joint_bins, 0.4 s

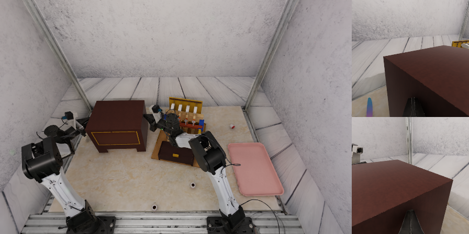R joints 33 131 85 50 -28 4, 487 103 202, 49 87 6, 87 -49 -4, 0. L joints 31 118 59 67 69 -9, 470 403 199, 78 -62 5, -62 -79 2, 0. Camera -129 -73 881, 67 1 -74, 0 -100 -1

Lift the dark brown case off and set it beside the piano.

127 127 128 126 127 129 0 129 129 130 128 130 127 0
